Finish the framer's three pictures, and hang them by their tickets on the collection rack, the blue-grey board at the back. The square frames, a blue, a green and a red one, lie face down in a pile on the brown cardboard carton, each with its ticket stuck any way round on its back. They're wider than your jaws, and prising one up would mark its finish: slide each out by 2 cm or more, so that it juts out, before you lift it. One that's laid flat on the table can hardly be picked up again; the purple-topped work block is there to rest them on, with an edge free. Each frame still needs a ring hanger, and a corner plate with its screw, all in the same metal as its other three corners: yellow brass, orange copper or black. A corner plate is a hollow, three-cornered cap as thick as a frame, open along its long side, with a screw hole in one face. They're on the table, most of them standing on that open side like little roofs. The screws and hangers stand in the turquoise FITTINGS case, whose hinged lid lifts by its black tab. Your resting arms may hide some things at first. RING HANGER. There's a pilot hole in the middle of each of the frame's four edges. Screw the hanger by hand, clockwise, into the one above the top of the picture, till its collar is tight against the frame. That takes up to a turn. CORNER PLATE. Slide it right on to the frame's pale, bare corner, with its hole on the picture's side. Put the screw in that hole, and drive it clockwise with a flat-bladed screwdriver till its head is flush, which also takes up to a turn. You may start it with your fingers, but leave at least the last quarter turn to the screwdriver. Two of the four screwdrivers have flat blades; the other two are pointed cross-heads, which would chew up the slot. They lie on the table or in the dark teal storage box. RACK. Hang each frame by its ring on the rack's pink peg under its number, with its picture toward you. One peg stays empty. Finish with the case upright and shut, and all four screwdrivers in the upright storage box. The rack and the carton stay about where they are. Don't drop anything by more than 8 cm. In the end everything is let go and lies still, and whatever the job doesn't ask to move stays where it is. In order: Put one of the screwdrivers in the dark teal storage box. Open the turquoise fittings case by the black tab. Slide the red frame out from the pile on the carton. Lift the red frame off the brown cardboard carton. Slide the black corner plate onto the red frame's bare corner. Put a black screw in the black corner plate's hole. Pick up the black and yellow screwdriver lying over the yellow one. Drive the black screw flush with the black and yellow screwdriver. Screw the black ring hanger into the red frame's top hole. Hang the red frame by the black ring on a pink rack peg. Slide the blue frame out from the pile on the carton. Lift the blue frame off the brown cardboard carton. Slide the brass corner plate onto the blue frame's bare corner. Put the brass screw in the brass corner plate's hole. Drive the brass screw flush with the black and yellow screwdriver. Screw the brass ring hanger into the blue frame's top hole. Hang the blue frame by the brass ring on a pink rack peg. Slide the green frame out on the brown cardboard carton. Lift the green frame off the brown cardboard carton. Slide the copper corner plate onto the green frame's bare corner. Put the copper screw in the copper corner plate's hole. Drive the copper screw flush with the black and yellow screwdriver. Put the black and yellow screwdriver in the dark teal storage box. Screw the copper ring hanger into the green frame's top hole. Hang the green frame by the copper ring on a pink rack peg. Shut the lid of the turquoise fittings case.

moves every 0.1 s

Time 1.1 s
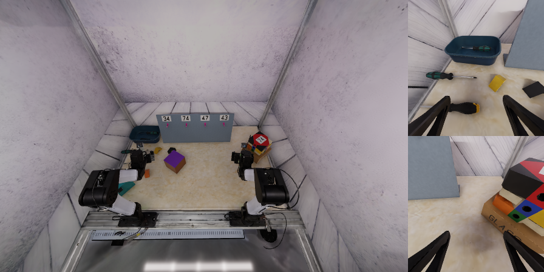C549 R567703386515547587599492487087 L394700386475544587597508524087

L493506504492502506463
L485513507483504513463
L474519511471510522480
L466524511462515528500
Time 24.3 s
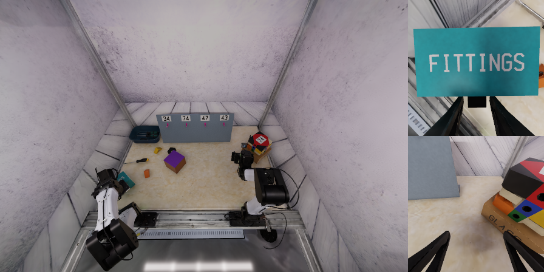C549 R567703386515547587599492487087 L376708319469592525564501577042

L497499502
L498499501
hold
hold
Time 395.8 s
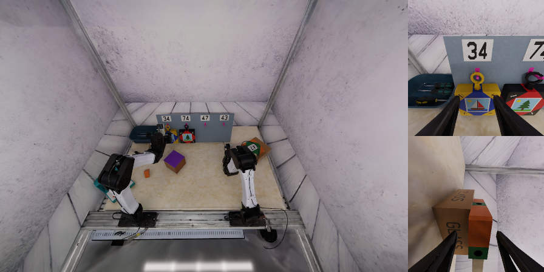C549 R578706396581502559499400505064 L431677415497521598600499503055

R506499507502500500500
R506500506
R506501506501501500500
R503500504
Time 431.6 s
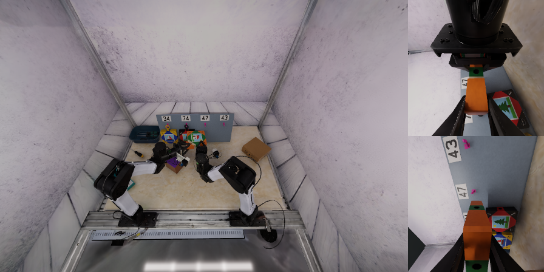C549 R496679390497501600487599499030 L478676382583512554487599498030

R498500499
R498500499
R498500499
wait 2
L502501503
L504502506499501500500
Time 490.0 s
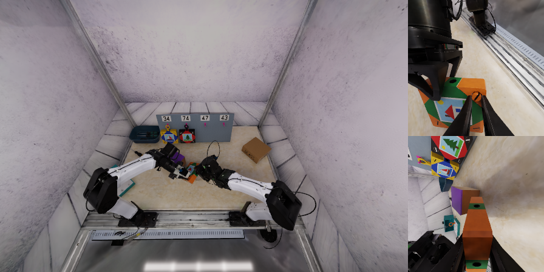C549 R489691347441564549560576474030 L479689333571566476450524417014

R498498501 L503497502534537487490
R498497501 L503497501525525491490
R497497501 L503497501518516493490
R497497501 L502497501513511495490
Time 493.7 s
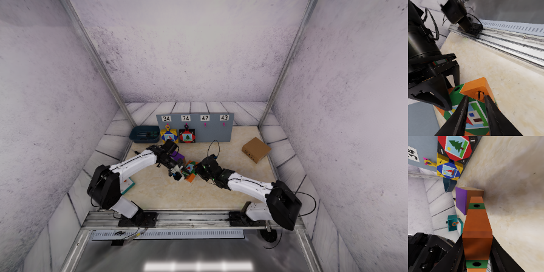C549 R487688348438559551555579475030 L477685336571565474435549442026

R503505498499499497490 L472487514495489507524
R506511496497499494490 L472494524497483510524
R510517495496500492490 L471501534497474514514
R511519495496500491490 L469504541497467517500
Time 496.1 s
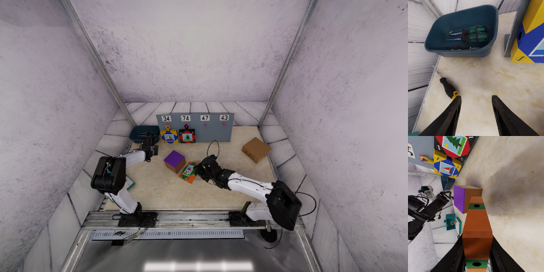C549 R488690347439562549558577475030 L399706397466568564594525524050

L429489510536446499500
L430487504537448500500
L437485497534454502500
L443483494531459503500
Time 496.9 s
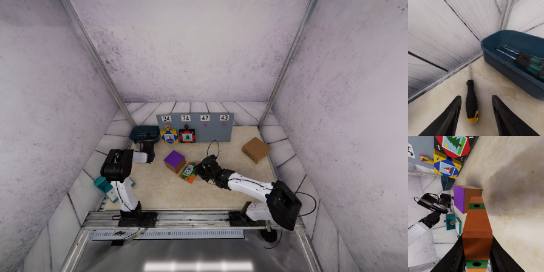C549 R488690347439562549558577475030 L378710396429546553562505578050

L483486496508490503500
L484487496506492503500
L485488497505493503500
L486489496505493503500
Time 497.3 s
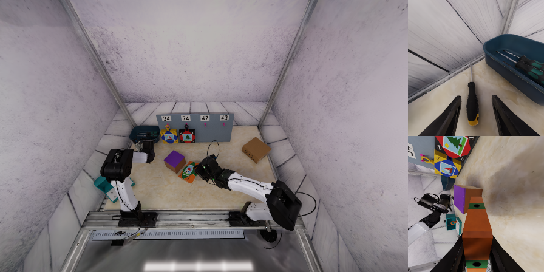C549 R488689347439562549558577475030 L376708396427543552559503581050

L488490497504494502500
L492493498503496501500
L496495499
L499496501
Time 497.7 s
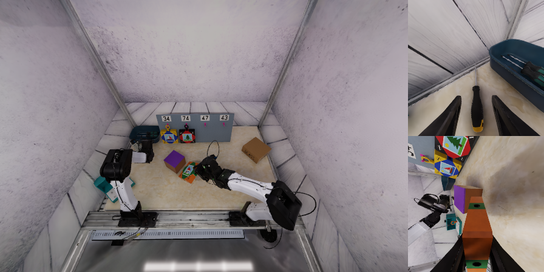C549 R488689347439562549558577475030 L374707395424541550555502583050

L500497501
L501497501
L501497501
L501497501
L501497501
L501497501
L501497501
L500497501
L501498501
L501498501
L500498501
L500498501
hold
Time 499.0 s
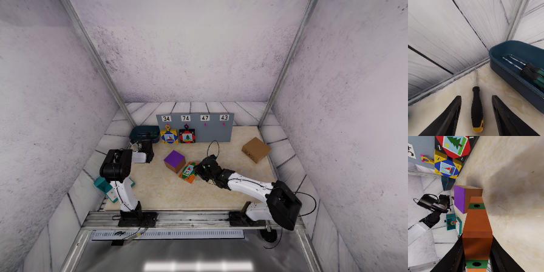C549 R488689347439562549558577475030 L373707395423541550555501583050

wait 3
L501512502500499500500
L502521503501498500500
L502522503
L501529502
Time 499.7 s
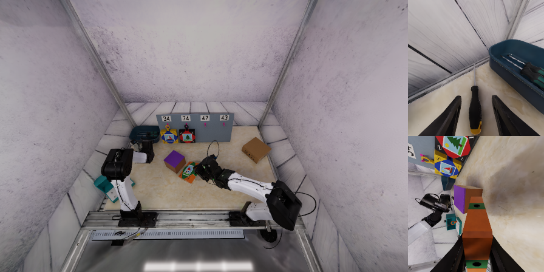C549 R488689347439562549558577475030 L374709396424541550555500584050

L500527501
L500525501501498501500
L501524500
L500522498499498501500
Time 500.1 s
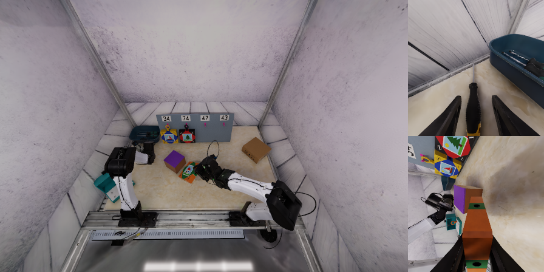C549 R488689347439562549558577475030 L374714397424540550555499584050

L500520497498498502500
L499520496498498502500
L499521495498498502500
L500521495497498501500
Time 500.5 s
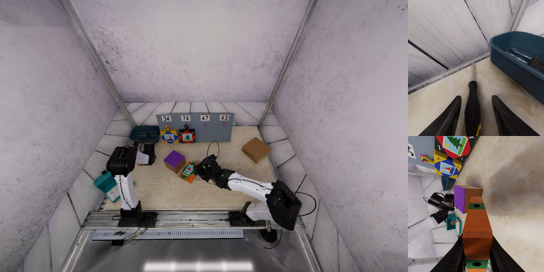C549 R488689347439562549558577475030 L374717397423540550554498584050

L500519495497498501500
L500517495497498501500
L500515495497498502500
L500514495497498502500
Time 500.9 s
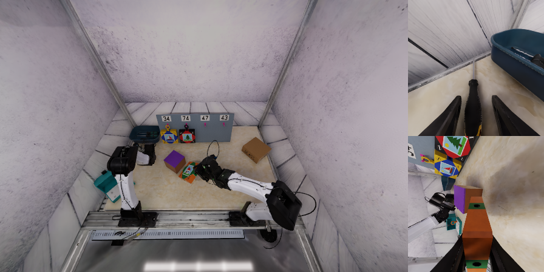C549 R488689347439562549558577475030 L374718397423541550554499584050

L500513495497499502500
L500513496497499502500
L500511496
L501507497
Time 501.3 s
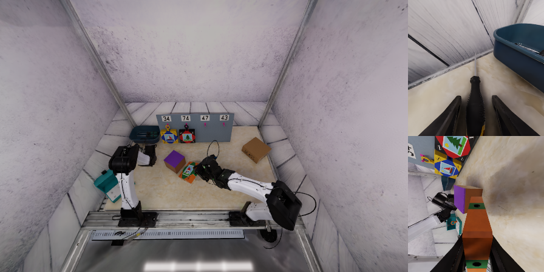C549 R488689347439562549558577475030 L373721396422541548553501585050

L501502499
hold
hold
hold
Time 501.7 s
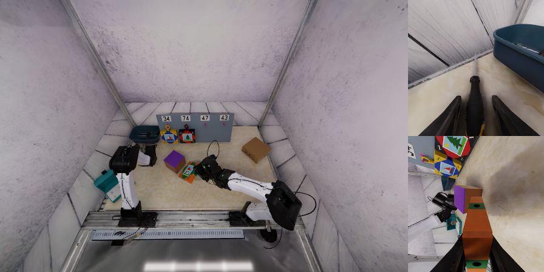C549 R488689347439562549558577475030 L373721396422540548553501585050

hold
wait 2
L500501499500500500460
L500501499500500500460
L500501499500500500468
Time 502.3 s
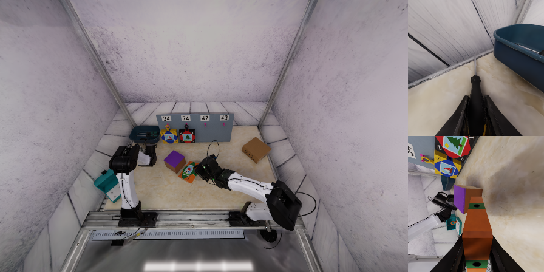C549 R488689347439562549558577475030 L373721396422540548553501585025

L500501499500500499476
L500501499499500499476
L500501499499500500476
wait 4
L500491499
L500482498
L500473498498500499490
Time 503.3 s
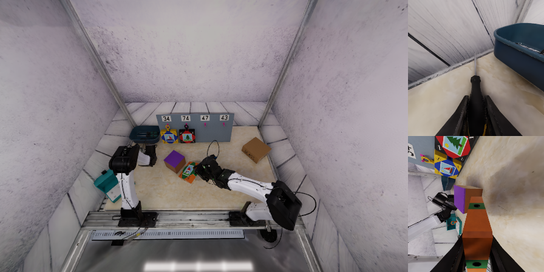C549 R488689347439562549558577475030 L373721395422541547553503585025

L501465498498500499490
L505463502498508496490
L510465506498516492490
L514462498499525488490
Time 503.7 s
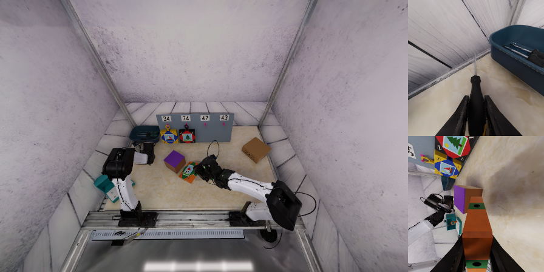C549 R488689347439562549558577475030 L376714394428547551560505580025

L516460487499530486490
L523448484506537487490
L532438489513542488490
L537437497516542492490
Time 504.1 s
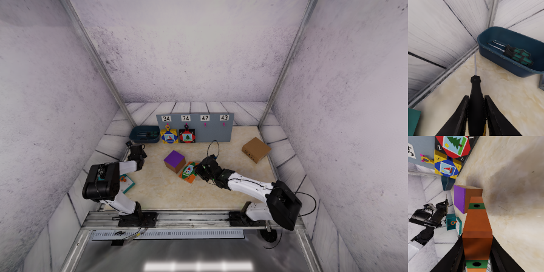C549 R488689347439562549558577475030 L379701385453554570581494559025

L537438502518540495490
L528448504516531499490
L520457501513523501490
L513468503510515501490
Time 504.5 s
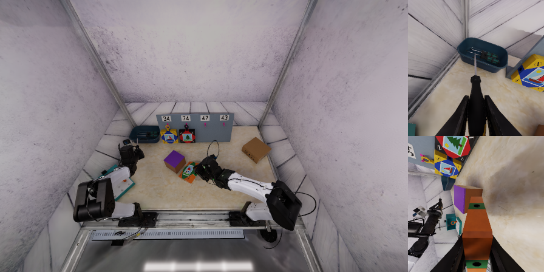C549 R488689347439562549558577475030 L386690384476548584592485535025

L509474504509509501490
L506479505508506501490
L504480504507504501490
L502478505508503502490
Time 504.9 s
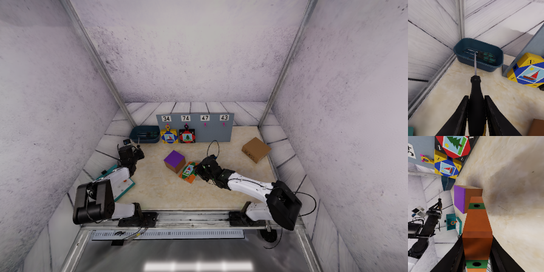C549 R488689347439562549558577475030 L387690384480547586594485531025

L501478505508503502490
L501479504507502502490
L500482504507501501490
L499487504505500501490
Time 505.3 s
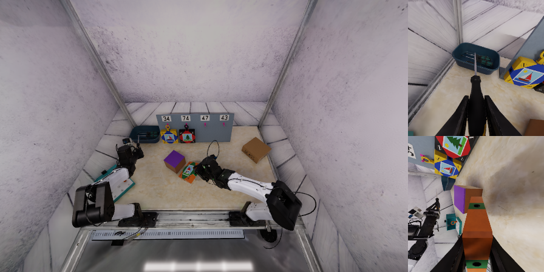C549 R488689347439562549558577475030 L387686385481543588595484528025

L499493503
L499497502
hold
hold
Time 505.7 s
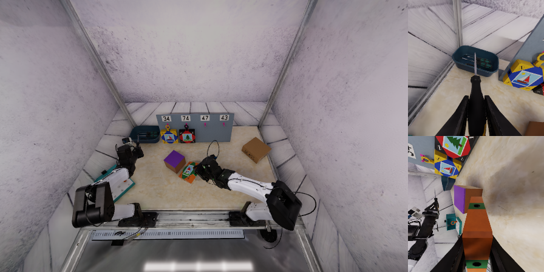C549 R488689347439562549558577475030 L387685385481541589595484528025

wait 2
R502499504505496497490 L517501495500504492490
R504498507510491494490 L534502489500508484490
R505496511515487492490 L558499476499513471490
R506495513517484491490 L577501463497517461490
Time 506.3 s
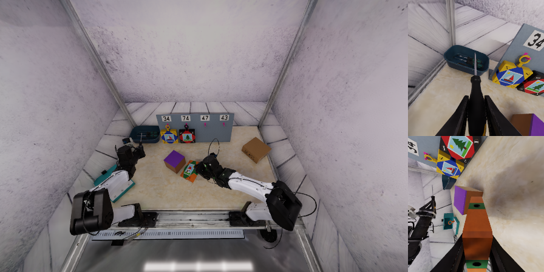C549 R489689349439561551563576485030 L396681382493538592593470520025

R506495511518482490490 L585503452492520453490
R505496509519482490490 L586505445487521450490
R504496507518482490490 L582507442481522451490
R504497507518483491490 L581508439476524453490
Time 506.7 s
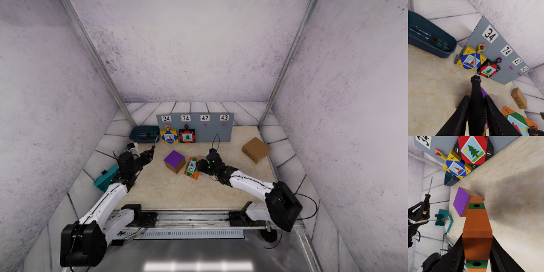C549 R492687354438558552571570506030 L422674368530534589574433500025

R505498506516484491490 L577509437470526457490
R506499506516486491490 L574509435466527461490
R506499505515486492490 L568510433461528465490
R505499505514487492490 L563505432459527469490
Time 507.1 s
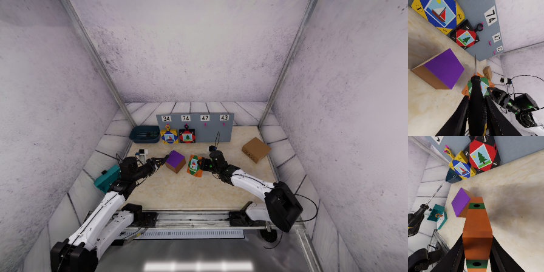C549 R494686357437556553575562523030 L444673350566535567545411502025

R506499505514487493490 L554500434458526474490
R505499504513488493490 L549497435458525478490
R505500503512489494490 L539500443460521484490
R504500502510490494490 L532505450462518489490
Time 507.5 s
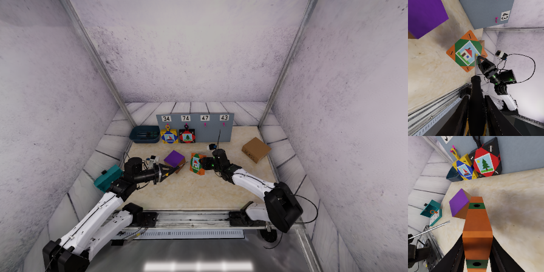C549 R497685359436554555576554536030 L459670333586536536529407522025

R503501501508492496490 L522507463469513494490
R503501500505494497490 L515507473475510497490
R501502499503496499490 L508506482483506499490
R500502498502496500490 L505504487488504500490
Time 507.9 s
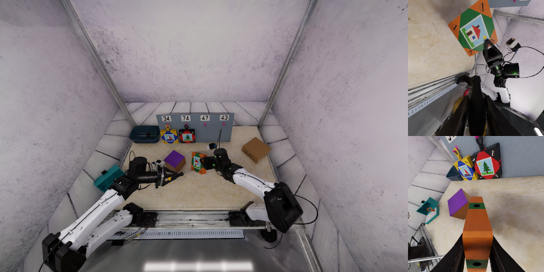C549 R498685361436553555576549541030 L463672327590538521529412537025

R499503497501497500490 L503504490491503500490
R499503497501497500490 L502502491493502500490
R499503497 L502502492493502500490
R499503497 L501502492494502500490
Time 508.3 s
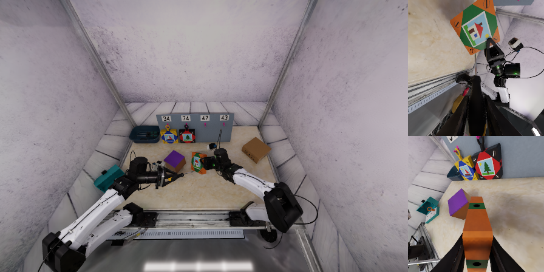C549 R498685360435553555576549543030 L464672326590539520529413540025

R499502497 L501502493495502500490
R499501498 L501502496496501500490
L501502497
hold
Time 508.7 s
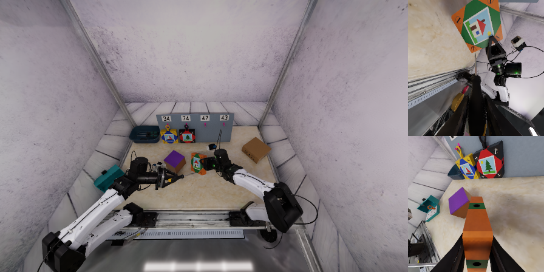C549 R498686360434553554575549544030 L464672325590540517529415543025

hold
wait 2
L503503504501501500490
L506505506502502499490
L508506507503502499490
